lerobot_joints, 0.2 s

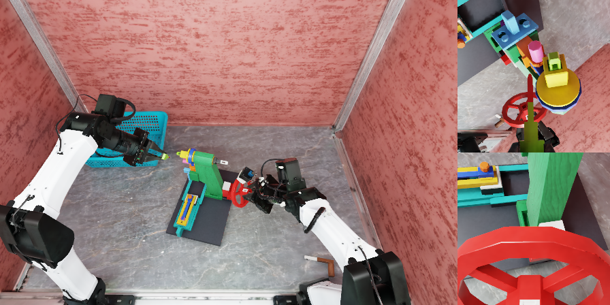R joints 15 74 47 -21 -31 -40, 302 -135 155, 42 64 -65, 89 -44 15, 28. L joints -10 99 105 -70 37 -73, 364 135 270, 22 -65 -72, 74 -37 56, 16. Camera -123 -66 882, 63 -1 -78, 0 -100 1
{"right_j1.pos": 15.4, "right_j2.pos": 73.6, "right_j3.pos": 47.3, "right_j4.pos": -21.4, "right_j5.pos": -30.9, "right_j6.pos": -40.0, "right_grip.pos": 29, "left_j1.pos": -9.7, "left_j2.pos": 99.2, "left_j3.pos": 104.5, "left_j4.pos": -69.6, "left_j5.pos": 37.5, "left_j6.pos": -73.5, "left_grip.pos": 17}

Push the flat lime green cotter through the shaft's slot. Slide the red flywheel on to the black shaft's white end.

{"right_j1.pos": 10.2, "right_j2.pos": 76.9, "right_j3.pos": 47.7, "right_j4.pos": -6.3, "right_j5.pos": -45.5, "right_j6.pos": -49.2, "right_grip.pos": 23, "left_j1.pos": -9.0, "left_j2.pos": 101.4, "left_j3.pos": 106.4, "left_j4.pos": -66.3, "left_j5.pos": 46.8, "left_j6.pos": -84.2, "left_grip.pos": 11}
